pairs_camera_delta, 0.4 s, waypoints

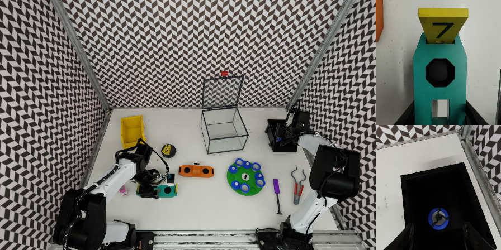R 489 29 973, 17 -7 98, 97 17 -15, 59. L -133 281 823, 34 65 68, 1 72 -70, 56. Camera 886, -1 -63 -77

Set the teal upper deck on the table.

R: position x=+0 y=+0 z=+0 rotation rx=+0.1 ry=+0.1 rz=+0.0 grip=+1 | L: position x=+0 y=+11 z=+26 rotation rx=+3.5 ry=+1.7 rz=-0.7 grip=-11
